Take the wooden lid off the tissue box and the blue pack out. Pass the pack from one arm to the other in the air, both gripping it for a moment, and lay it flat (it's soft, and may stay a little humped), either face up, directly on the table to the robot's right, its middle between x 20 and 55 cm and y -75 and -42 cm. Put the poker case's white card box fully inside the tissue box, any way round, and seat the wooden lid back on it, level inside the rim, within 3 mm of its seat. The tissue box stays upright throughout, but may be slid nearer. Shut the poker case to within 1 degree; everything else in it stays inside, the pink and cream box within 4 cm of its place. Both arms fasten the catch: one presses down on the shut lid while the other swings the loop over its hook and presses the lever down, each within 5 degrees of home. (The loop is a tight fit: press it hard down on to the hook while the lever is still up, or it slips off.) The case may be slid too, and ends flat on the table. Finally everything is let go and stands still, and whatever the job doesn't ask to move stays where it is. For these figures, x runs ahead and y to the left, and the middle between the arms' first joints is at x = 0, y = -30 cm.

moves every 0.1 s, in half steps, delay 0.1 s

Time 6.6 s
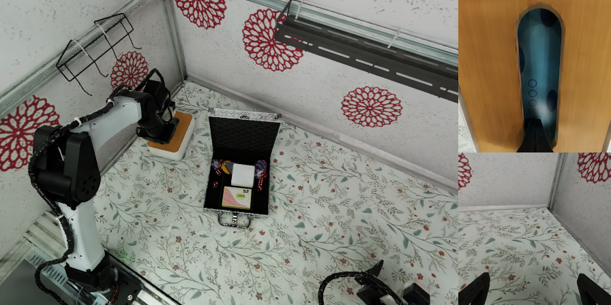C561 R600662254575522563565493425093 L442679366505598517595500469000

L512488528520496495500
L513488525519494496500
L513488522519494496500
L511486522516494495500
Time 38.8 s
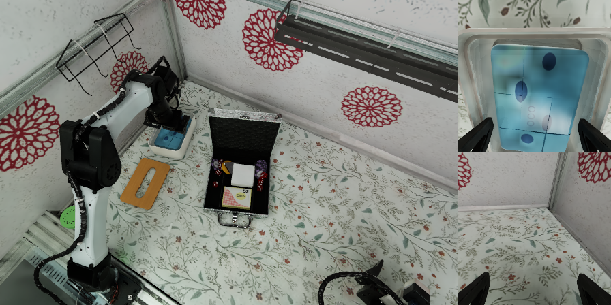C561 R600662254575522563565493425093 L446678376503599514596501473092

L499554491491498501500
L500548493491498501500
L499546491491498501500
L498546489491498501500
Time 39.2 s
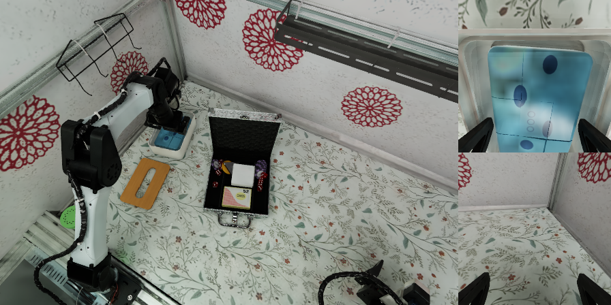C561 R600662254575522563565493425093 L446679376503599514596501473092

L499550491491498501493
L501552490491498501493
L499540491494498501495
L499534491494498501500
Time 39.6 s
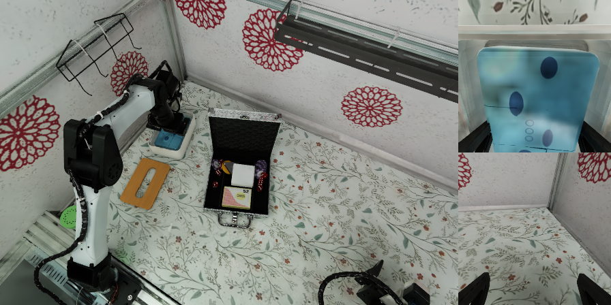C561 R600662254575522563565493425093 L446682376503599513596501473086

L498530489494498501500
L498528489494498501500
L498526489494498501500
L498526489494498501500
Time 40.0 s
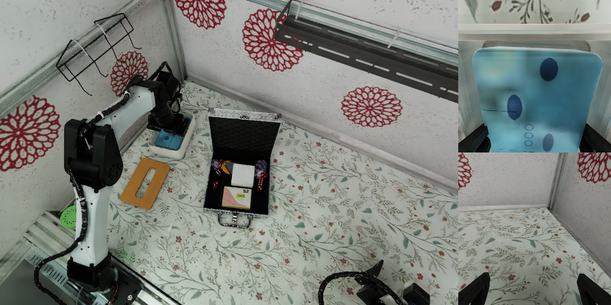C561 R600662254575522563565493425093 L446683376503599513596501473086

L498522489494498501500
L498522489494498501500
L498520489494498501500
L498520489494498501500
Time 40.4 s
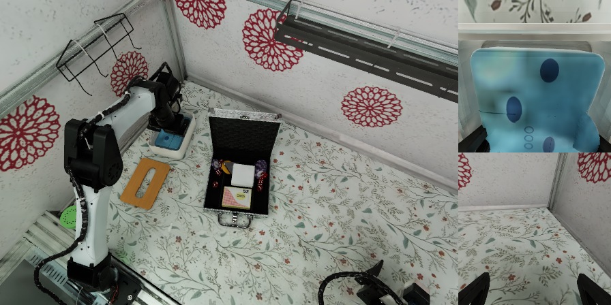C561 R600662254575522563565493425093 L446683376503599513597501474085

L498518489494500501500
L498518489494500501500
L498518489492500502500
L498518489494500501500
L498518489494500501500
L498518489494500501500
L498518489494500501500
L498518489494500501500
L498518489492500502500
L498520489494500501500
L498520489494500501500
L498520489494500501500
L498518489494500501491
L498516489494500501491
L498514489492500502493
L500514488494500501495
L500512488494500501495
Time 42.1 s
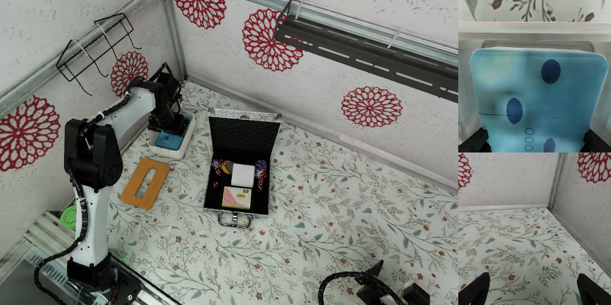C561 R600662254575522563565493425093 L446684376502599513597501474081

L500500500500500500495
L500500500500500500505
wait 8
L502498499500496500500
L502496499500492500500
L503494498500488500500
L503494498500486500500
L503492498500490500500
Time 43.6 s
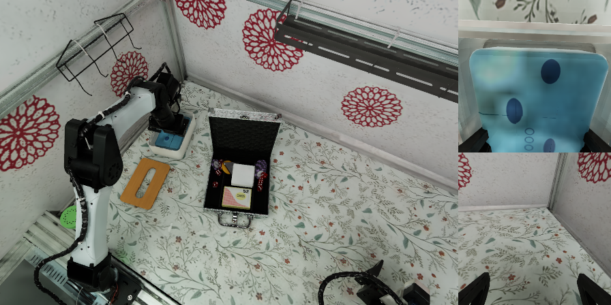C561 R600662254575522563565493425093 L446684376502599514598501479081

L502494499500494500500
L502492499
L502492499
L502492499
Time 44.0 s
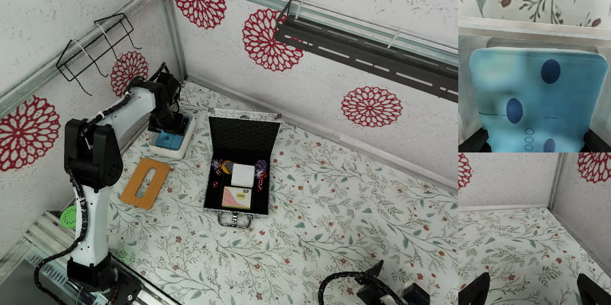C561 R600662254575522563565493425093 L446684376502599514598501481081

L502494499
L501494497
L502494499
L500494500
L499494498
L500494500
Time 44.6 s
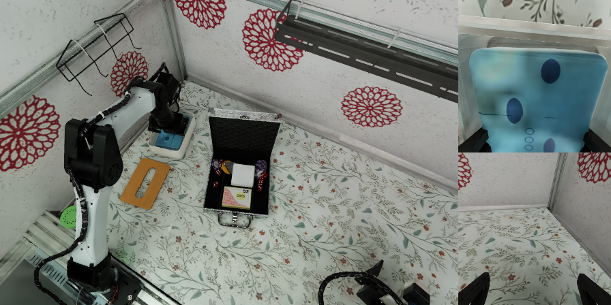C561 R600662254575522563565493425093 L446684376502599514598501482081

L500494500
L500494500
L501494502
L502494503
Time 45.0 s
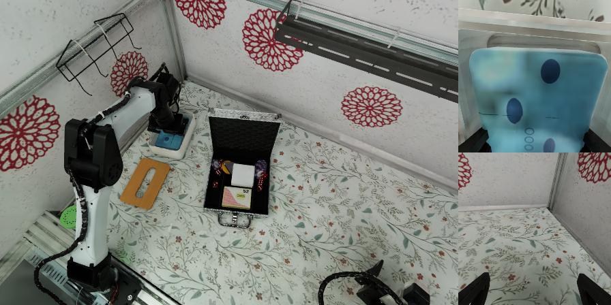C561 R600662254575522563565493425093 L446683376501599513598501482080

L502494503
L502496503
L503496505
L505498504
L507500503
L507500503503500501514
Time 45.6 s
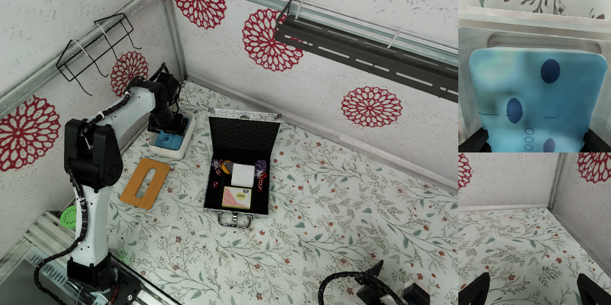C561 R600662254575522563565493425093 L446683376501599512598501482080

L507500503503500501507
L507500503
L505500504
L505500504
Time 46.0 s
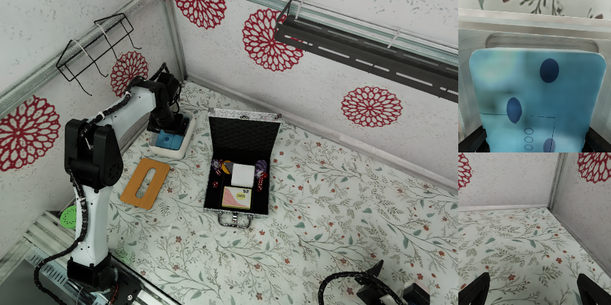C561 R600662254575522563565493425093 L446683376501599513598501482085

L505500504
L505502504
L505500504
L501490502500502500500
L500478500497506499500
L497466495495508499500
L495454491495510499500
L490446480496512498500
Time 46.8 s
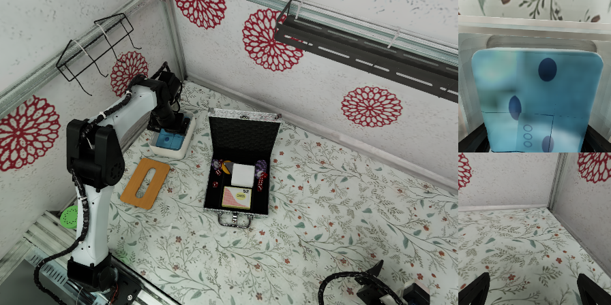C561 R600662254575522563565493425093 L446681376500599511598502481087

L488444468496514498500
L484450458498512497505
L484448454500510496505
L486448462503506493500
